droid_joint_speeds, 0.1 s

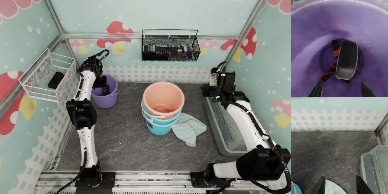R joints 0 80 78 -34 0 1, 415 -304 291, 81 -1 -58, 0 -100 1, 42. L joints 4 131 136 -70 0 1, 534 346 173, 42 3 -91, 8 -100 0, 49. Camera -128 59 848, 64 -2 -77, 0 -100 2

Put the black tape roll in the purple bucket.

[0.00, 0.00, 0.00, 0.00, 0.00, 0.00, 0.55, 0.00, -0.40, -0.19, 0.03, -0.01, 0.00, 0.47]
